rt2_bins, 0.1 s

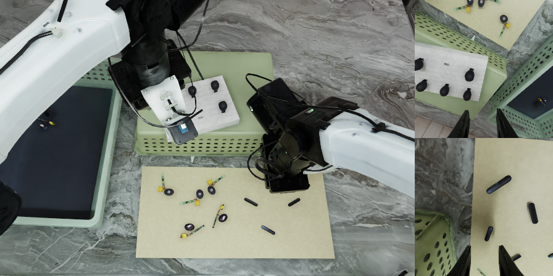R 254 -161 39, 12 1 -99, -99 -8 -12, 33. L 329 51 184, 8 -6 -99, -46 88 -9, 31. Camera 4 9 712, 43 -6 -90, -3 -100 6

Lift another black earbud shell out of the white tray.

0 128 128 128 128 128 128 165 128 125 128 127 128 125 168
